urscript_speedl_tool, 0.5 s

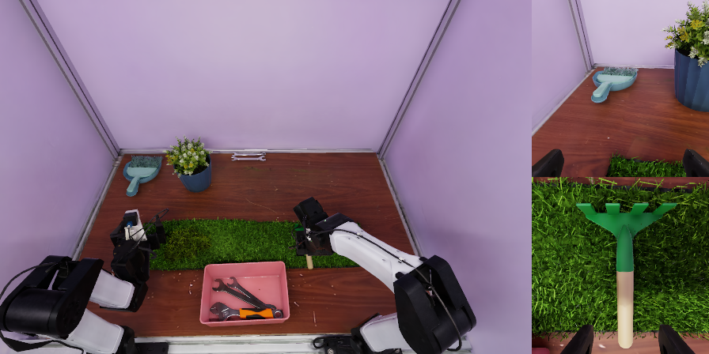R 143 787 383, 1 95 30, 100 -2 2, 48. L -380 740 439, -28 13 95, 96 10 27, 93. Camera 859, 1 76 64, 100 -1 0

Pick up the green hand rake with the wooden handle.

speedl(in_tool([0.008, 0.000, 0.062, 0.00, -0.01, -0.01]), a=5) # right
rq_move(129) # right
speedl(in_tool([0.000, 0.000, 0.000, 0.00, 0.00, 0.00]), a=5) # left
rq_move(0) # left
